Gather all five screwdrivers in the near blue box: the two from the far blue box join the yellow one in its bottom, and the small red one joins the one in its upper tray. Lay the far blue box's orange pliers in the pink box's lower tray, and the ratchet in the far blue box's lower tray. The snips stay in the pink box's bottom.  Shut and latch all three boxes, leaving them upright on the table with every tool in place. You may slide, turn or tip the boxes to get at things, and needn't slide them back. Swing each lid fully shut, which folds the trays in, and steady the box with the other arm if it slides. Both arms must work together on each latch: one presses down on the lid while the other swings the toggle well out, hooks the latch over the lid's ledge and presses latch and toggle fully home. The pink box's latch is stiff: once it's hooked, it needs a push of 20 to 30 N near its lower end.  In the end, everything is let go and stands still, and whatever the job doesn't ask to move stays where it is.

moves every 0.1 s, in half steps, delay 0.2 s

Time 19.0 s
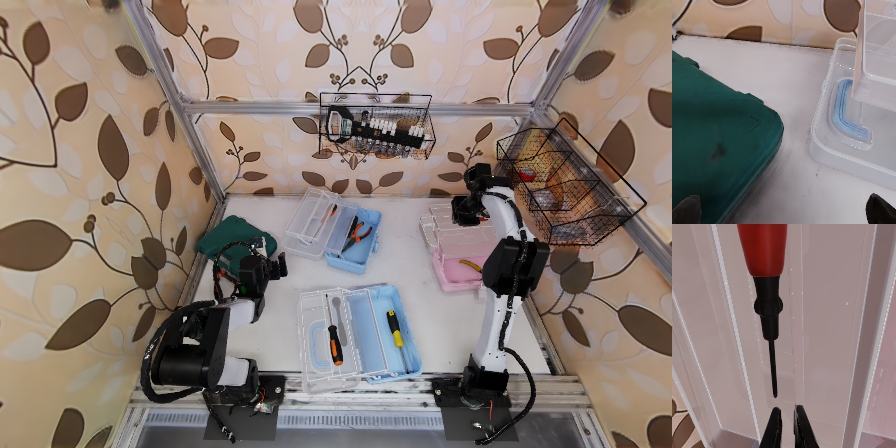C551 R606690404498595531503531405002 L445698374502541591600490502093

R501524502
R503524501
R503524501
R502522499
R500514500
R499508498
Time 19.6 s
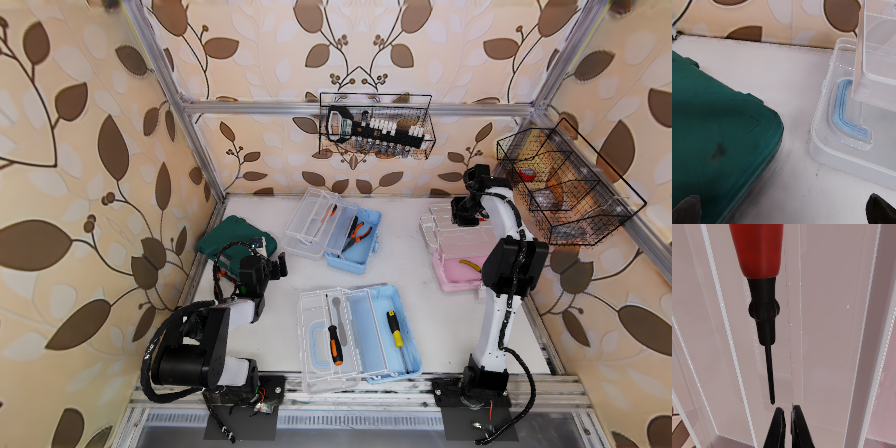C551 R606691404498595530503530405000 L445698374502541591600490502093

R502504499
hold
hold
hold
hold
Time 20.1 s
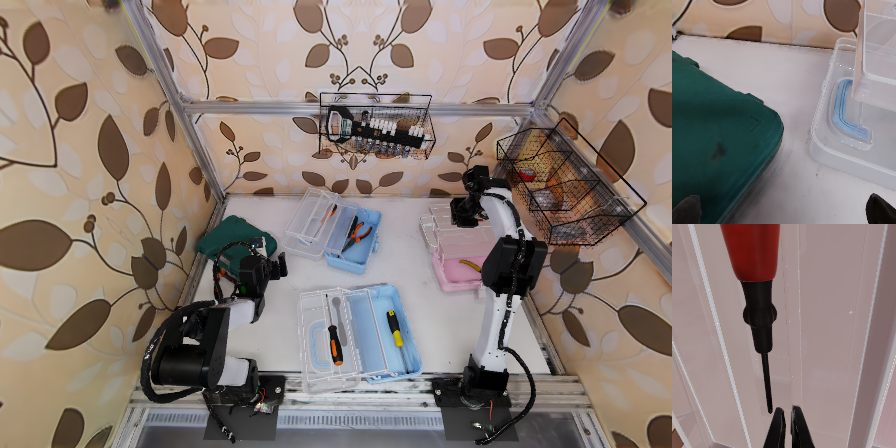C551 R606692404498595530503530405000 L445698374502541591600490502093

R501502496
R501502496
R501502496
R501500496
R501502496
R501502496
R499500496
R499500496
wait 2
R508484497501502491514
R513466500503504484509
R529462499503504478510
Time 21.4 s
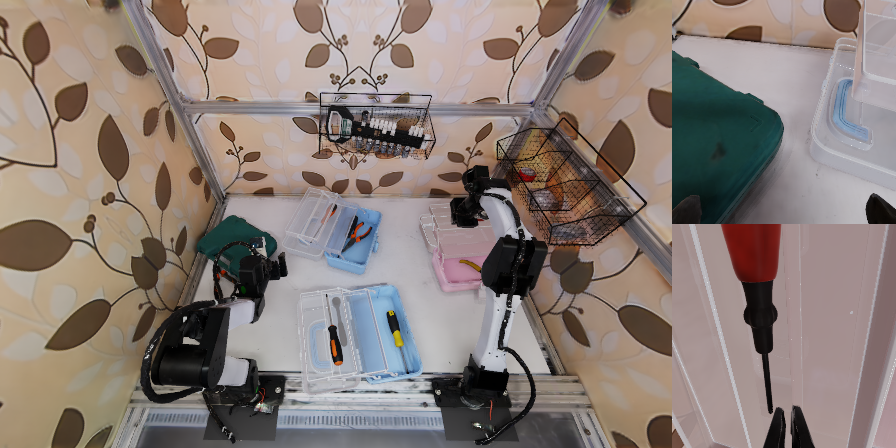C551 R606693405499595531503531405002 L445698374502541591600490502093

R538460500504506475500
R547462510511504475508
R557466513513504475506
R562468515515504474508
R561468518517504475505
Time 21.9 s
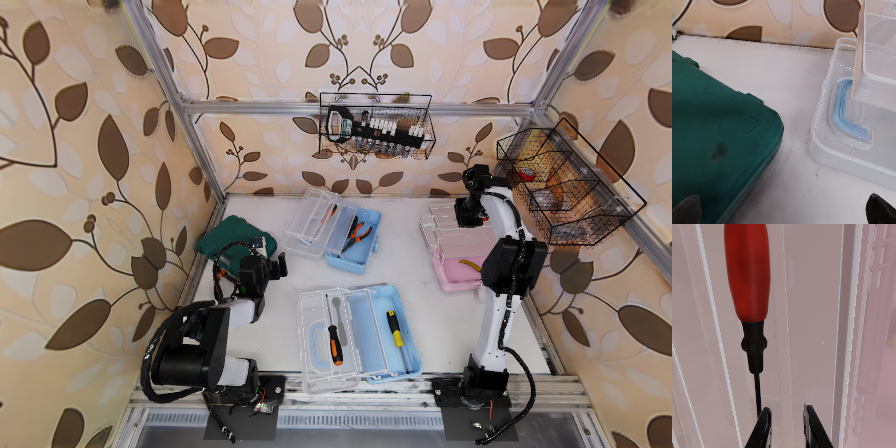C551 R611691403510596527504527404015 L445698374502541591600490502093

R550466517518502479500
R532464515516502486500
R521464514514500491500
R512468517513500496500
R507472521514500497500
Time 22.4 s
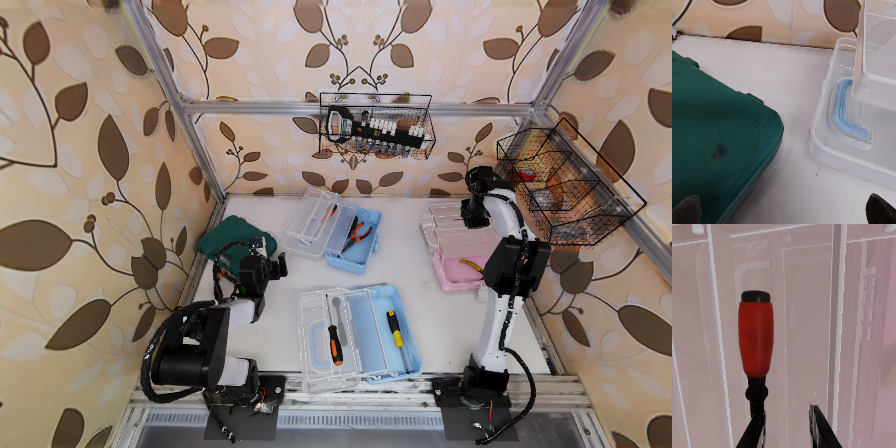C551 R619692403523593528507527404022 L445698374502541591600490502093

R506476523514500497500
R504480526514502497500
R503484528515500499500
R502488531515500499500
R502488531515500499500
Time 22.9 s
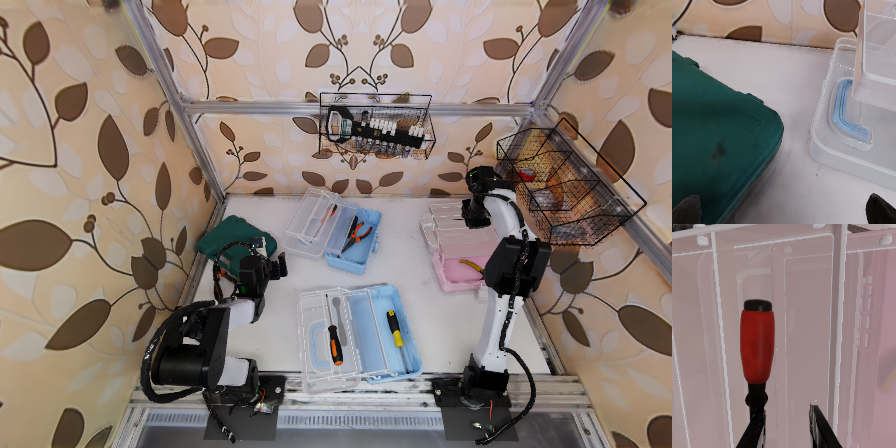C551 R620691403524593528507527404022 L445698374502541591600490502093

R501490527513500500500
R500494525513500500500
R500498525511500501500
R499504523511500501500
R499506522509500501500
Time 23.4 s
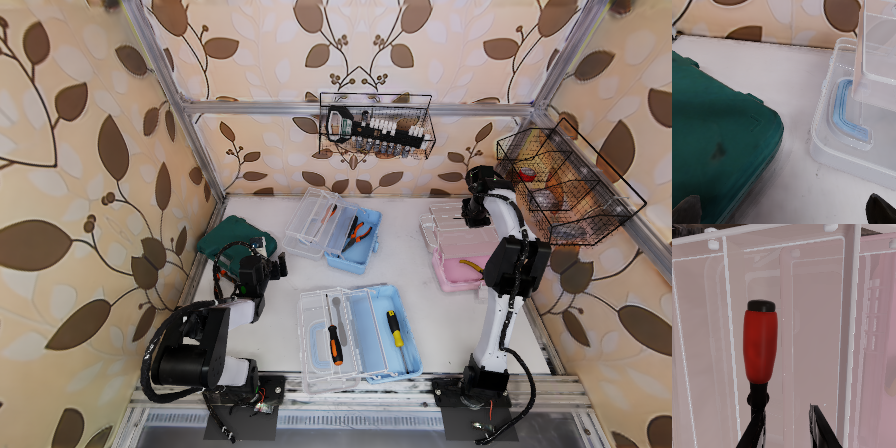C551 R621691404525592530507529405022 L445698374502541591600490502093

R499508522509500501492
R499508517507500502492
R499508517507500502481
R497504518507500502485
R497502518507500502500
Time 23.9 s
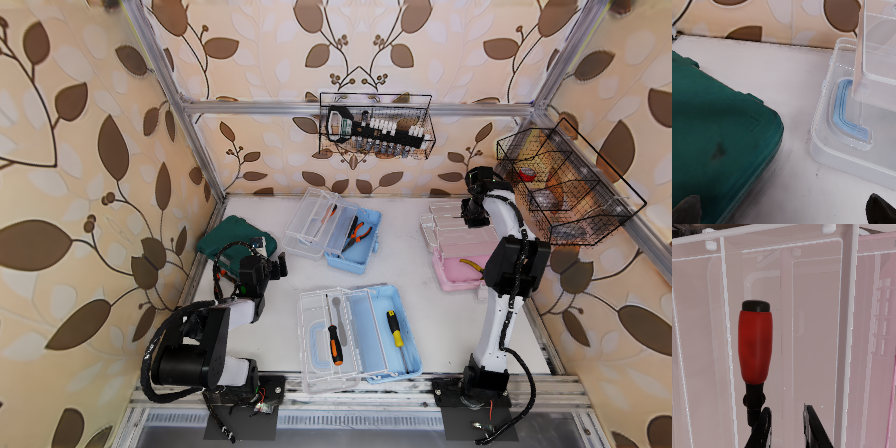C551 R621692405525592531507530405009 L445698374502541591600490502093

R497500518509500501500
R497500518509500501500
R497500516507500502500
R497498509
R497498505
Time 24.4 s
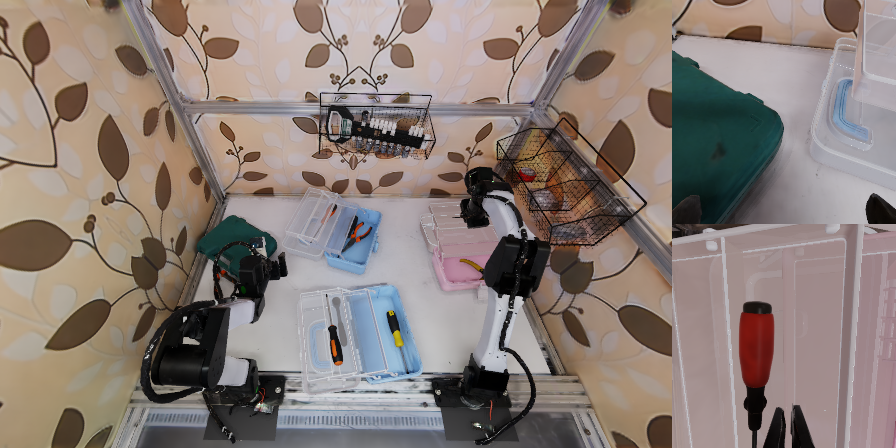C551 R621693406526591532508531405000 L445698374502541591600490502093

R497500503
R497500503
hold
hold
hold
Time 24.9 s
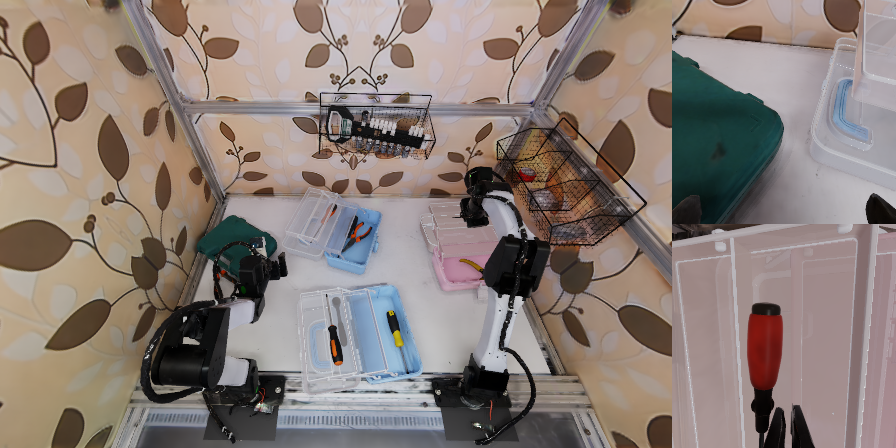C551 R621693407526591534508533406000 L445698374502541591600490502093

R491492499
R487482498
R482474497497498503514
R480468498495498504508
R480468498495496504508
R480476498493496504500
R485488494492496503500
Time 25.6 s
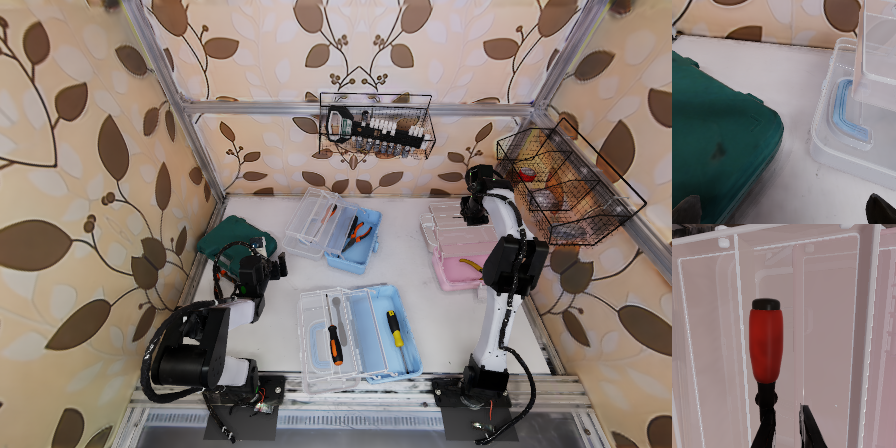C551 R620691408524592533507532405009 L445698374502541591600490502093

R489498493494498502500
R491498490
R493496492
R492496494
R491496499
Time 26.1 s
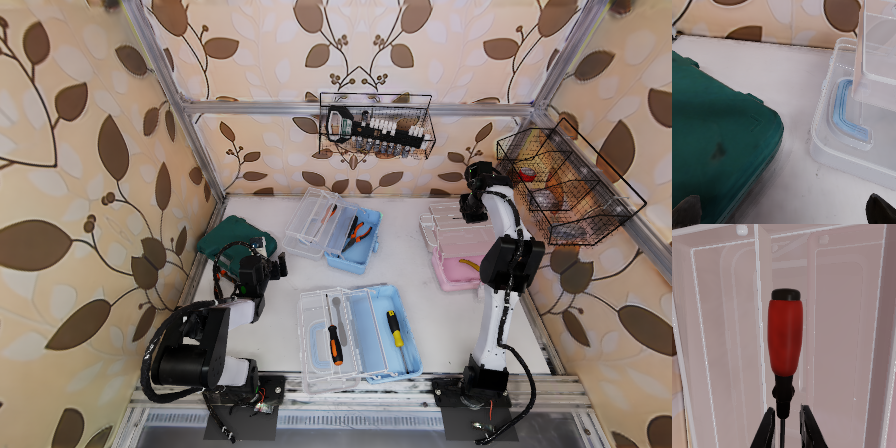C551 R619690409521592532507531405011 L445698374502541591600490502093

R492496503
R492496507
R493494504
R492494503
R493496498
R493500498
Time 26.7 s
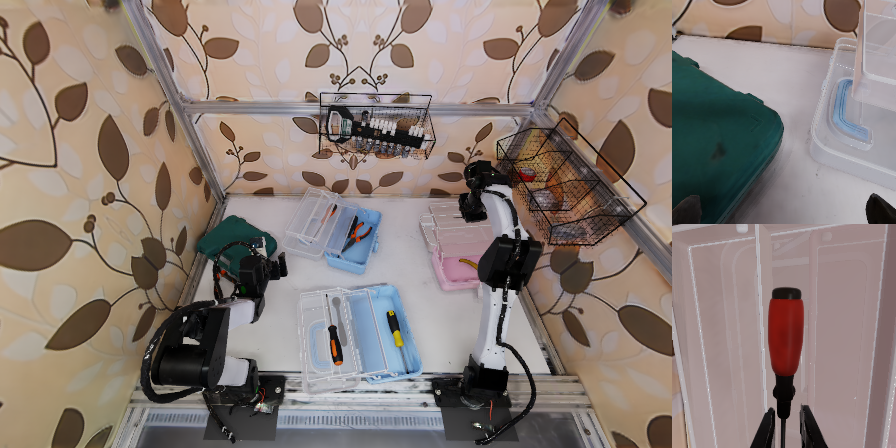C551 R619691410521593531507530405011 L445698374502541591600490502093

R493504498
R492508496
R494510494
R494510487
R494510487
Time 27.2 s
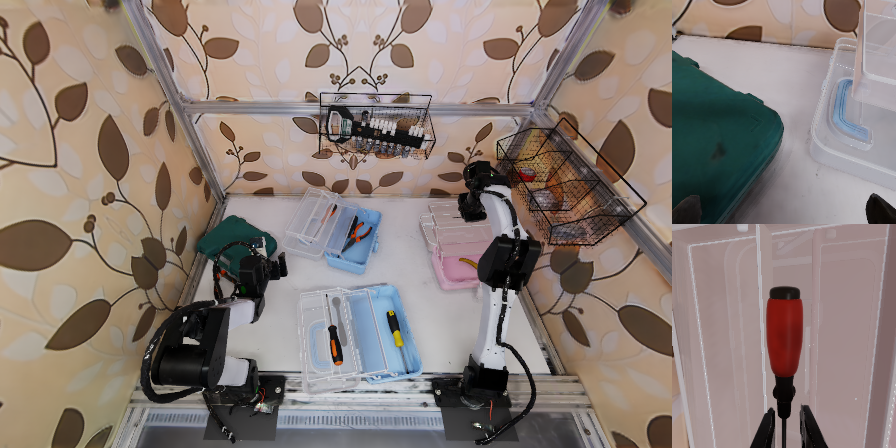C551 R619691411521592532507531405011 L445698374502541591600490502093

R494510487
R494508481493498498500
R494508475493498498500
R494508468493498498500
R495508466493500498500
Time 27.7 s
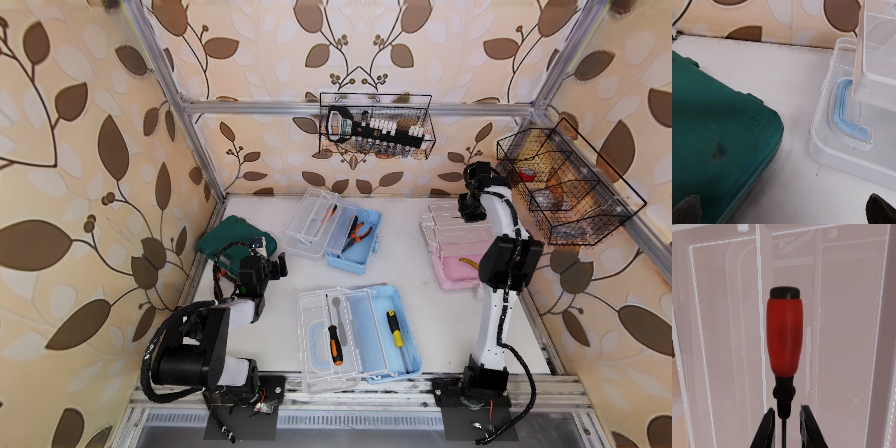C551 R619692411521592534507533406011 L445698374502541591600490502093

R497506465491500499500
R498506461489500499500
R498506454487500500500
R496506455485500501500
R497506459485500501500
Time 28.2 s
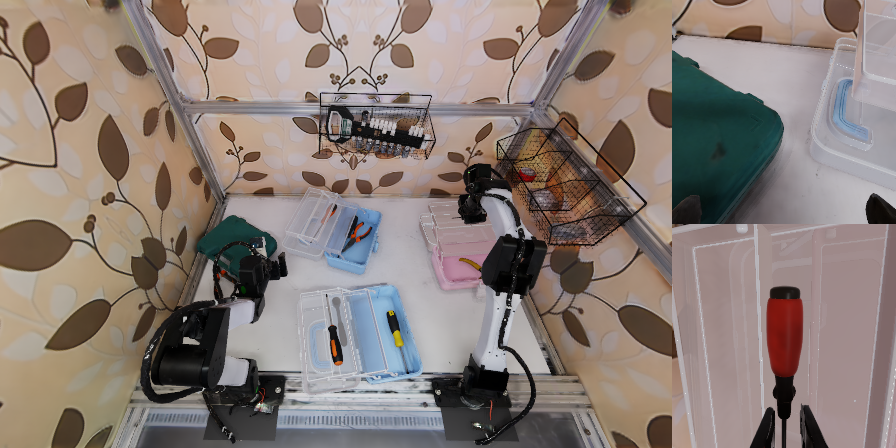C551 R619692410522590537507536407011 L445698374502541591600490502093

R499506465485500501500
R499506465485500501500
R497506465485498501500
R497506465487498500500
R497506465487498500500
R496506470487498500500
R499506477489498499500
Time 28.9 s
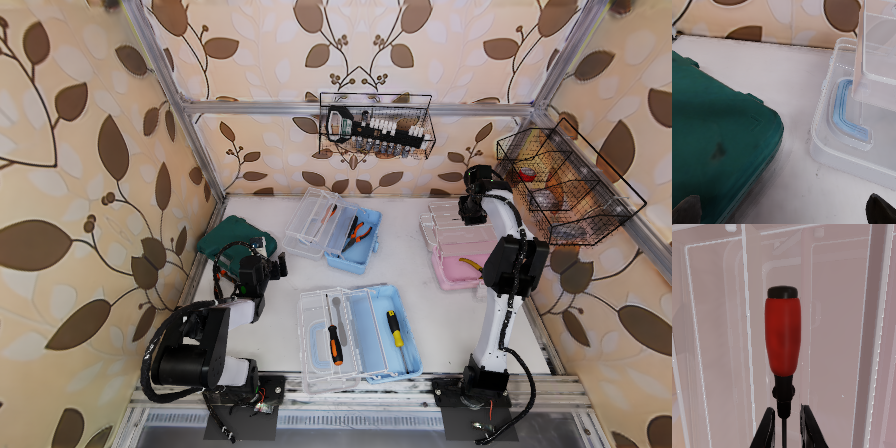C551 R618692408522591536507535407011 L445698374502541591600490502093

R500506481491498499500
R500506481491500499500
R499506484492500501500
R500504487494500500500
R501504489494500500500
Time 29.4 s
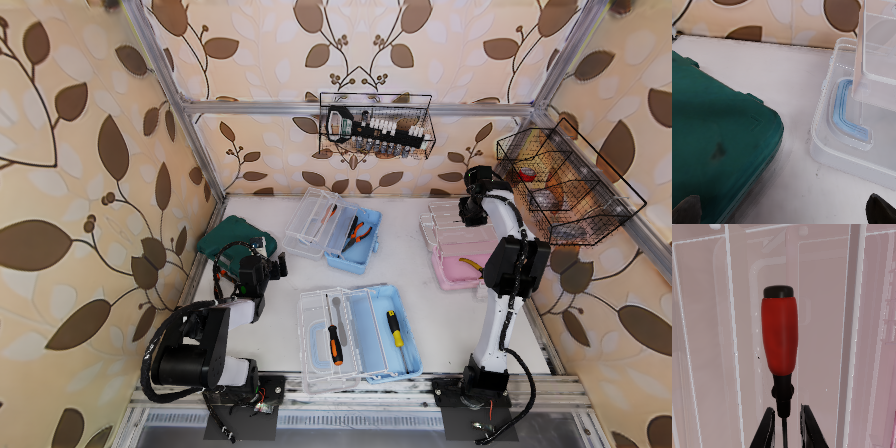C551 R618692406522592534507533406011 L445698374502541591600490502093

R499504490
R500502494494498500500
R501500497496496499500
R503496503496494499505
R504494513499492498505
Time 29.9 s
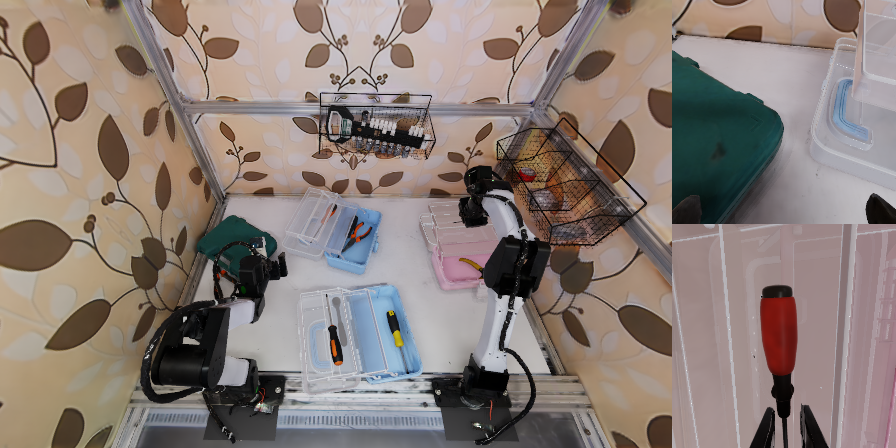C551 R618692405521592532508531405011 L445698374502541591600490502093

R511494522502492499500
R514494525506494498500
R515494527508496499500
R520494527509498497500
R525494530509498497500
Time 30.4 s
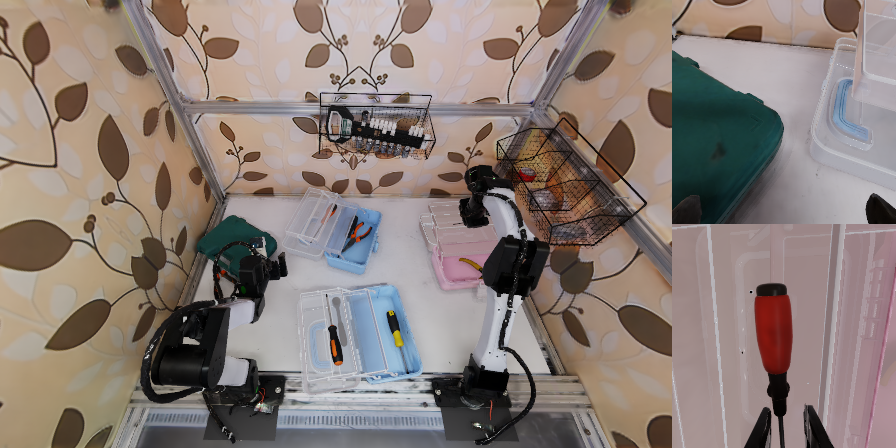C551 R618692404520594528511526404015 L445698374502541591600490502093

R525494530509500497500
R520496529509500497500
R516500528509500497500
R511502528509500497494
R511504528509500497494
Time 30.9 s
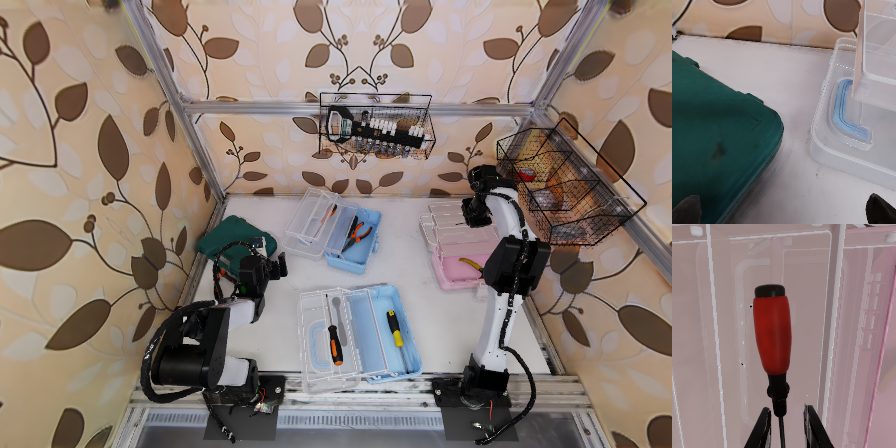C551 R620692404519594528511526404016 L445698374502541591600490502093

R511504528509500497487
R511504526508500497490
R509506522506500498500
R509506520506500498500
R509506522506500498500
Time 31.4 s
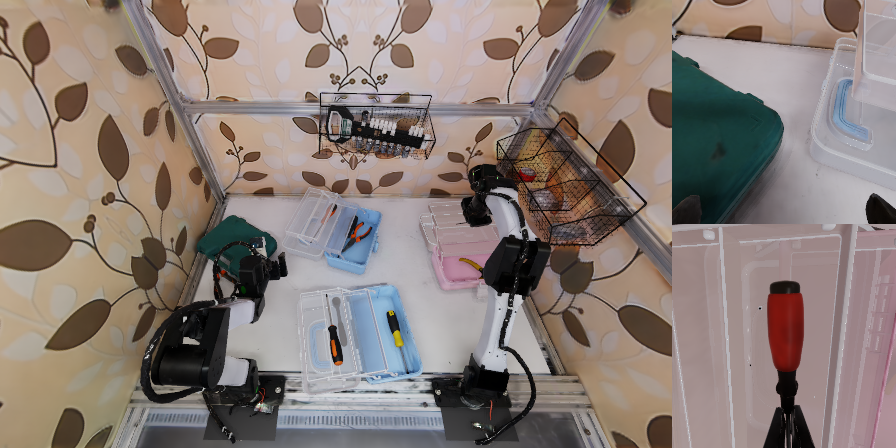C551 R620691405519594530511528405000 L445698374502541591600490502093

R508506518
R508508516
R506508511
R504508511
R504508511
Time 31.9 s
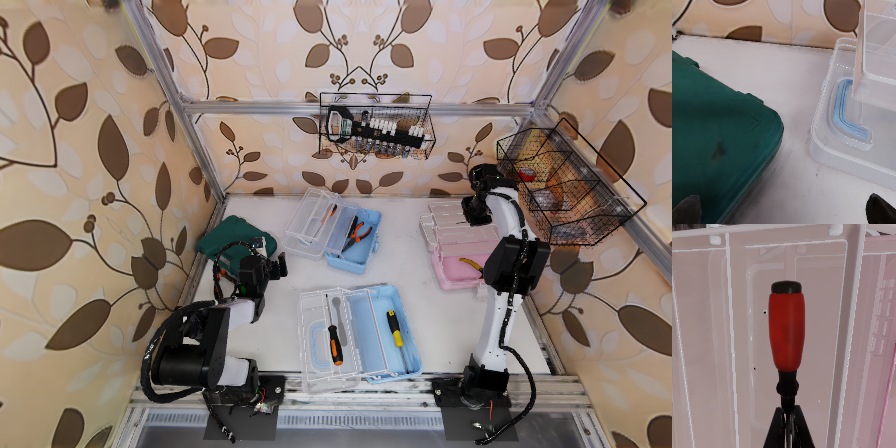C551 R621691406520593530511529405000 L445698374502541591600490502093

R503508509
R502508506
R501508504
R501508502
R501508502
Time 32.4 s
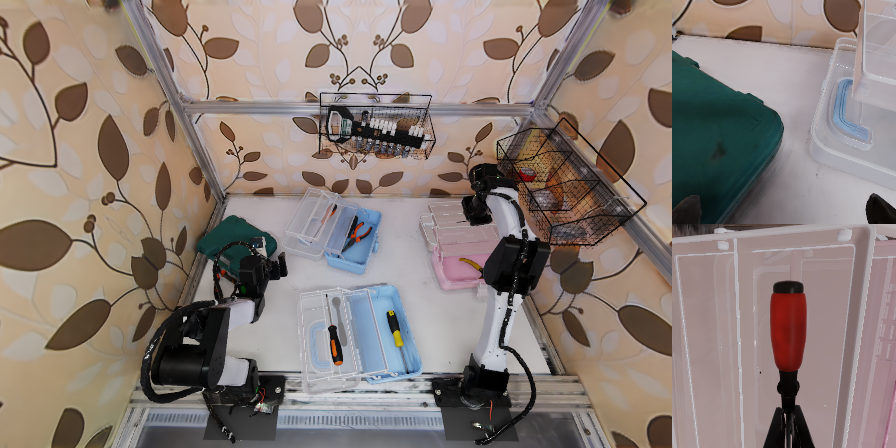C551 R621691407520593532511530405000 L445698374502541591600490502093

R501508502
R500508500
R500508500
R494506500
R489504499
R480504498
R473504496
R464504493
R451504491
R439504487
R429502483
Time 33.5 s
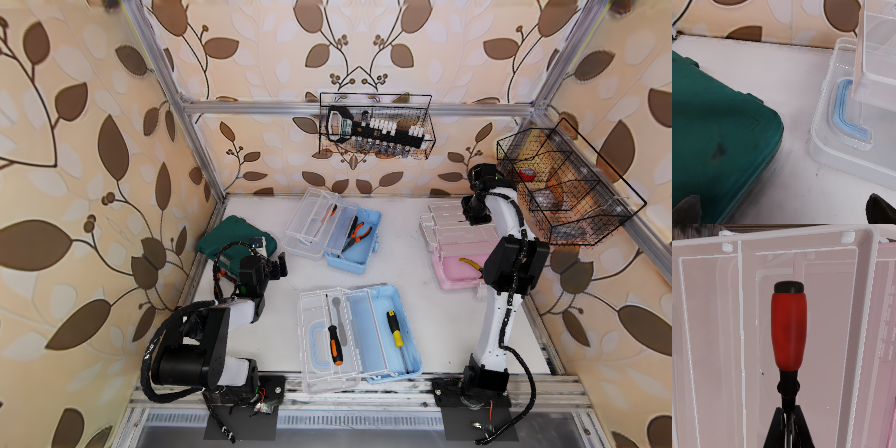C551 R621691407522592532511530405000 L445698374502541591600490502093

R431498483500498506500
R435498482498498507500
R437496483499498509500
R453488486501500508500
R453488484499500509500
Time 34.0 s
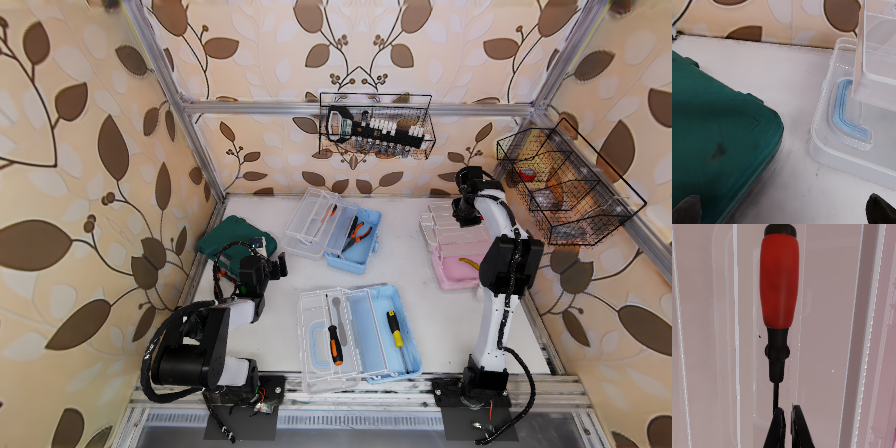C551 R614693407524592532512530405000 L445698374502541591600490502093

R450488483499498509500
R446488482499496509500
R445488480499496509500
R447488480499496509500
R451488480499498509500
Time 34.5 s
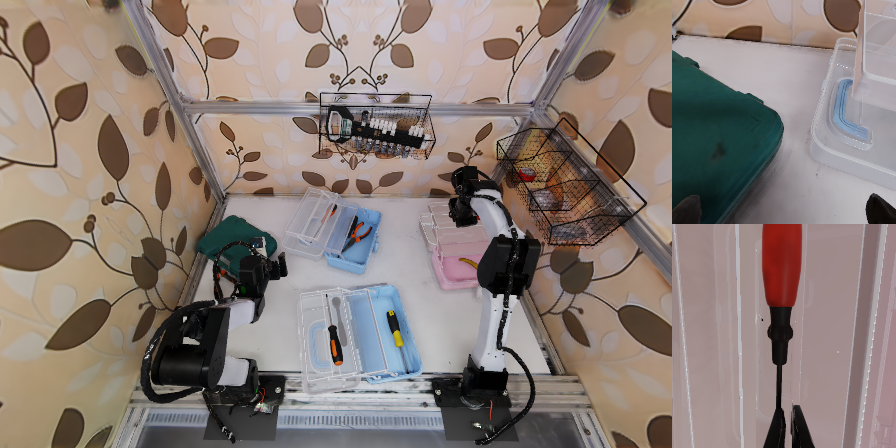C551 R611693407525591532511531405000 L445698374502541591600490502093

R458488480497498509500
R462490481497496509500
R464488480497496509500
R464488480497496509500
R464488480497496509500
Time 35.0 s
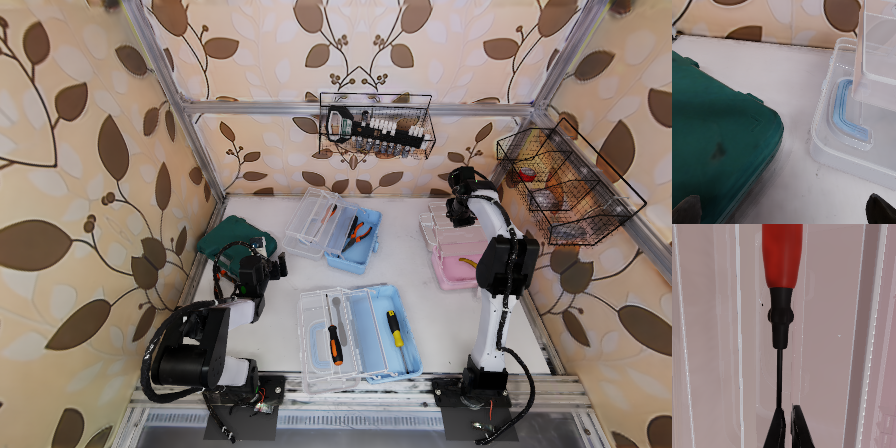C551 R609693407525591533511531406000 L445698374502541591600490502093

R468490481496496508500
R478490484
R495490491
R505488496
R510488499
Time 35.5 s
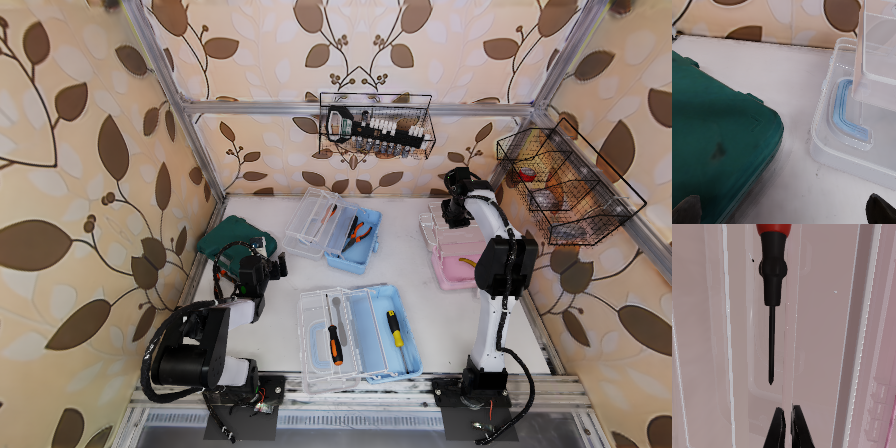C551 R603693405520593531512529405000 L445698374502541591600490502093

R511488501
R511488501
R511488503505502496500
R509490503505502496500
R510490505505502496500
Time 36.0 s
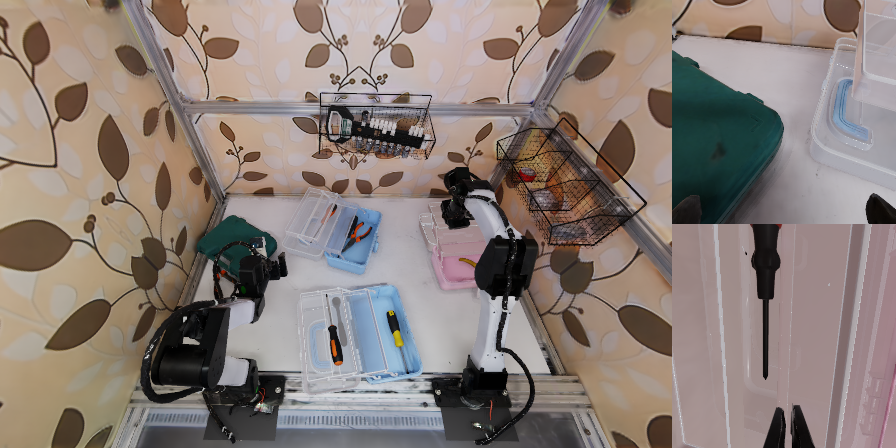C551 R603693404519593530512528405000 L445698374502541591600490502093

R509490510505502496500
R509490510505502496500
R507490508505502496500
R505490509505502496500
R505492509
R503492509
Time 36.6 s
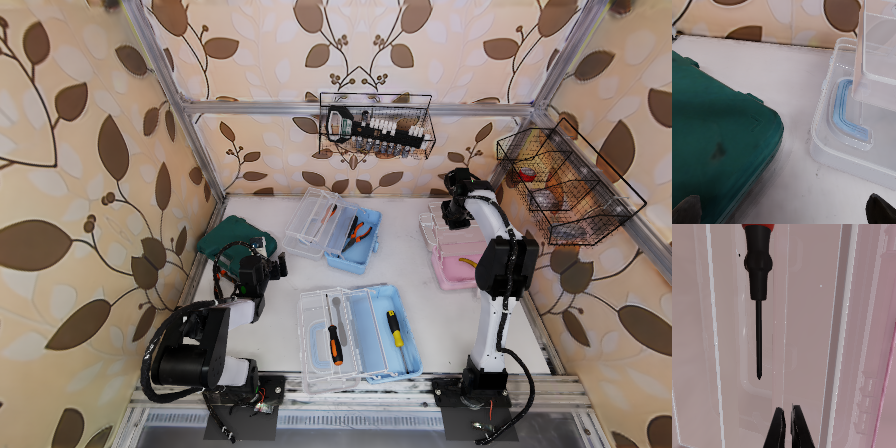C551 R603693403520594529512527405000 L445698374502541591600490502093

R501492508
R499492509
R501492508
R500494506
R499496504
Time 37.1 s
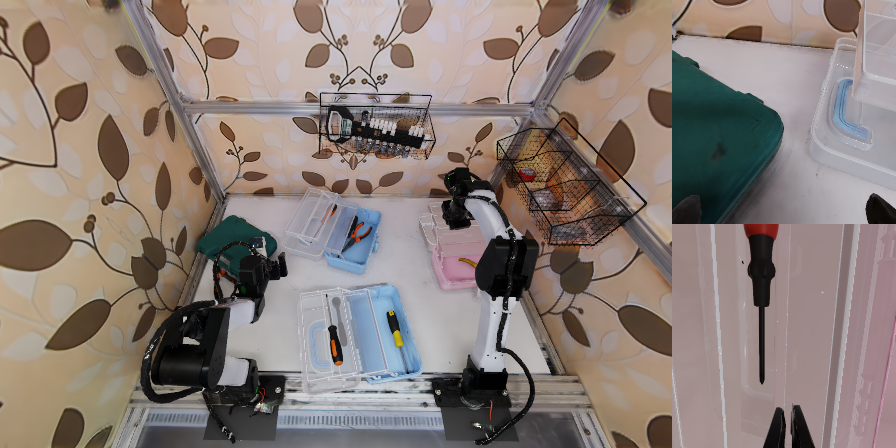C551 R604693403521593530512528405000 L445698374502541591600490502093

hold
hold
hold
R506490504499502496514
R512482511497504492512
R525484511494506489514
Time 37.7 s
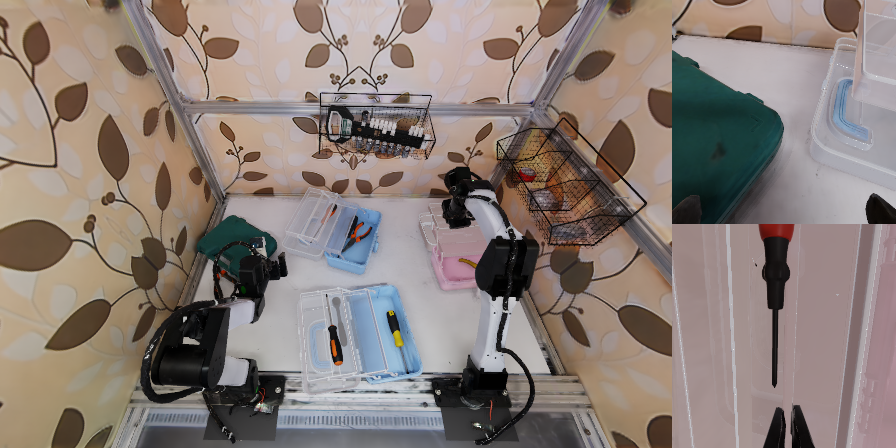C551 R604692404521593531512530405002 L445698374502541591600490502093

R535512503487508485505
R543546490476508485500
R548560486473508484500
R555554488475510483500
R556544492479508482500
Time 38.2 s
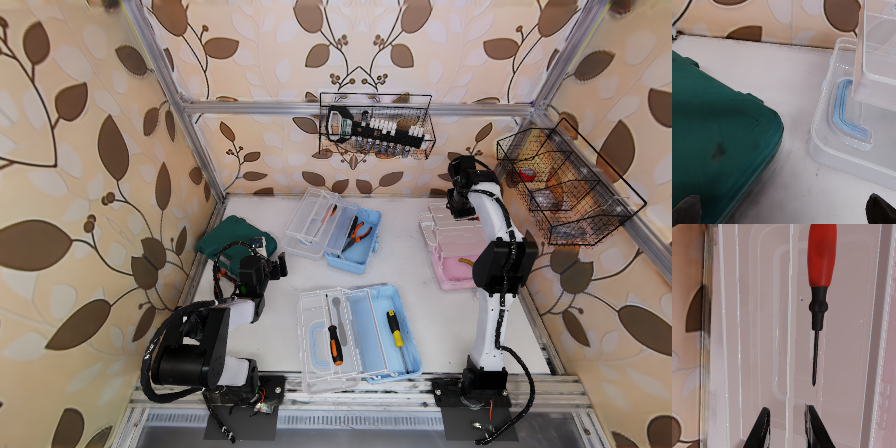C551 R608683409528589536510534407017 L445698374502541591600490502093

R549540494482506485500
R544542492482502489500
R528544491481500494500
R525544492482498496500
R520544491482496497500
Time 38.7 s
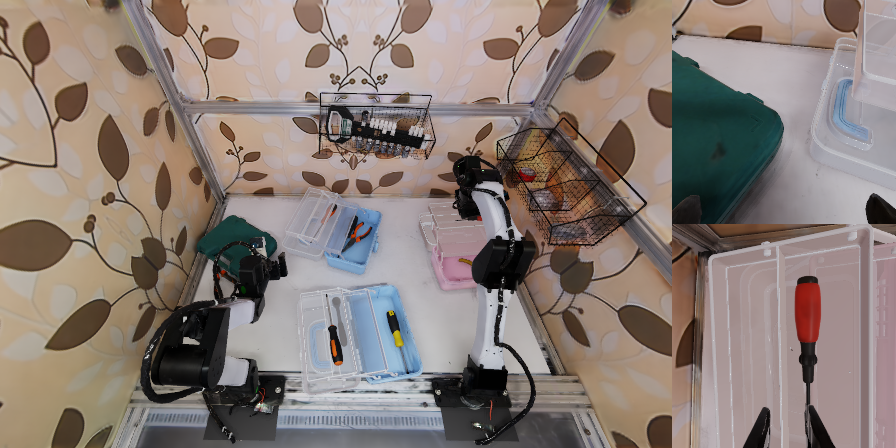C551 R617684409537587531507531405017 L445698374502541591600490502093

R520544491484496497500
R523546492485496499500
R522546495485496499500
R522546497485496499500
R516546499485494499500
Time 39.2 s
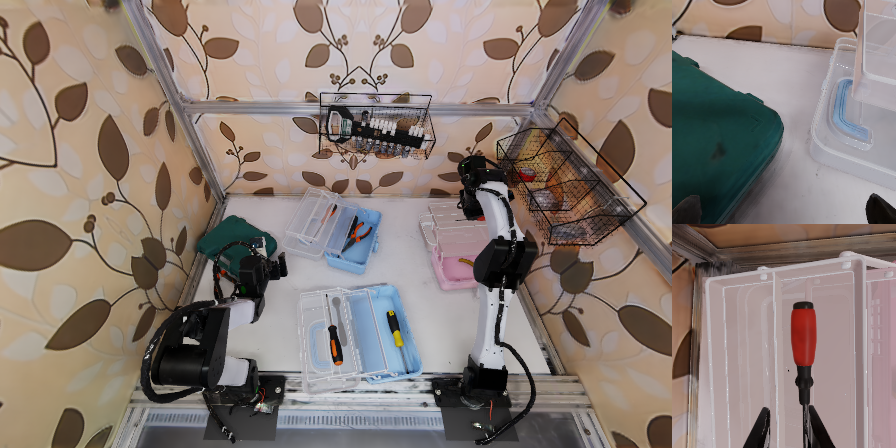C551 R621684409539587530506529405017 L445698374502541591600490502093

R508546499485494501500
R503544497485496501500
R499544496487496500500
R498544494487496500500
R498544494485496501500
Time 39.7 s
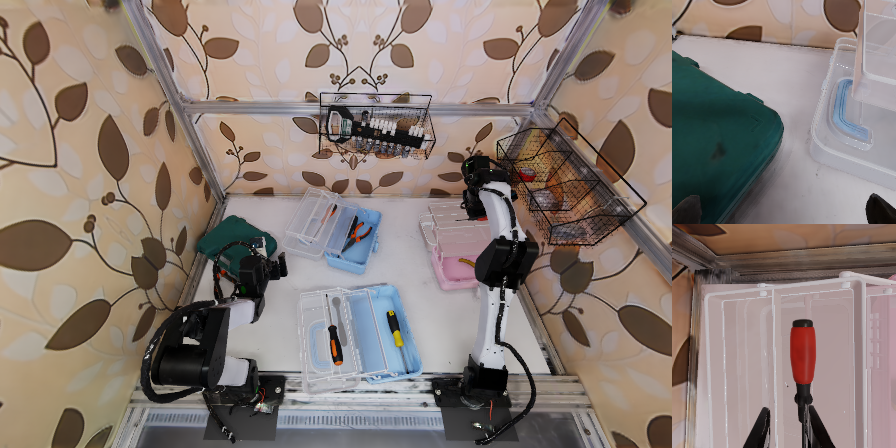C551 R624684409539587529507529405017 L445698374502541591600490502093

R501538496488496502500
R499528498492498501500
R499512496
R498508494
R498508494
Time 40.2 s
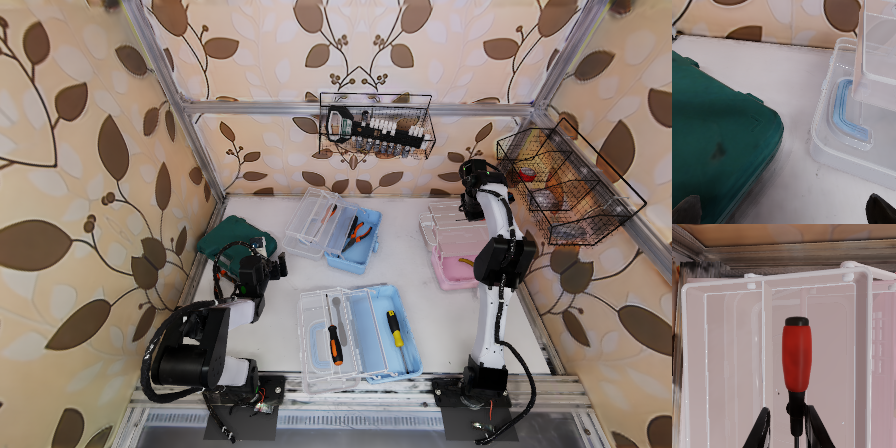C551 R624689409539588526508525404017 L445698374502541591600490502093

R499508496
R499506496
hold
hold
hold
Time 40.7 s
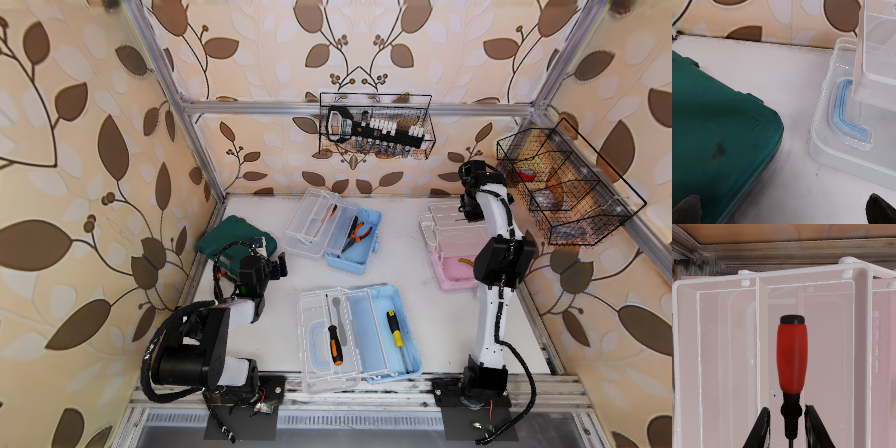C551 R624690409539589525508523403017 L445698374502541591600490502093

hold
R504502501
R507506502
R509510501
R510508505
R509506508
R507506502
R506502498
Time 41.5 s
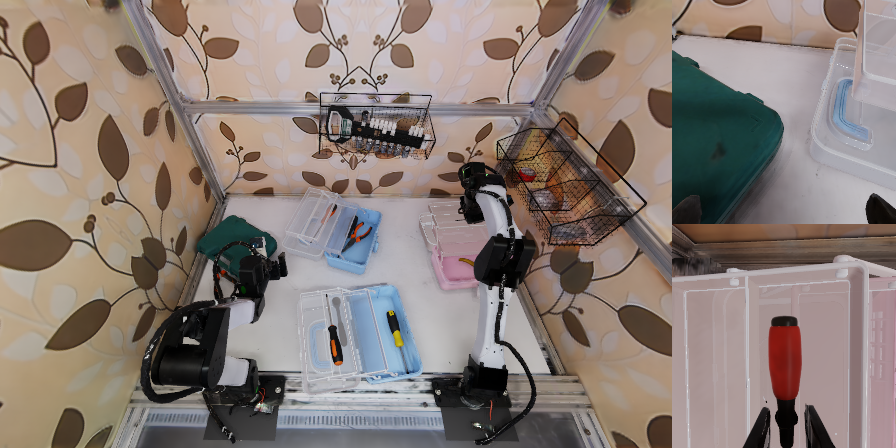C551 R625692409539589524508523403017 L445698374502541591600490502093

R505504496
R505504496
R505502496
R505504496
R505504496
